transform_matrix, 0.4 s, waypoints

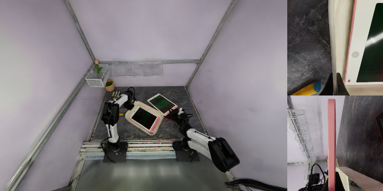R 301 -199 146, 92 33 -20, -18 -10 -98, 5. L 353 207 59, -1 -5 -100, -54 -84 5, 3. Camera -110 62 879, 63 -1 -78, -1 -100 0
right matrix: 0.345 -0.180 0.921 0.301 -0.938 -0.099 0.332 -0.199 0.031 -0.979 -0.203 0.146; gripper: 0.005
left matrix: 0.841 -0.541 -0.012 0.353 -0.541 -0.840 -0.048 0.207 0.016 0.047 -0.999 0.059; gripper: 0.003

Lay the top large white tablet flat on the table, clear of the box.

right matrix: 0.229 -0.110 0.967 0.350 -0.973 -0.055 0.224 -0.242 0.028 -0.992 -0.120 0.176; gripper: 0.000
left matrix: 0.828 -0.550 -0.113 0.334 -0.556 -0.830 -0.035 0.207 -0.075 0.092 -0.993 0.035; gripper: 0.000
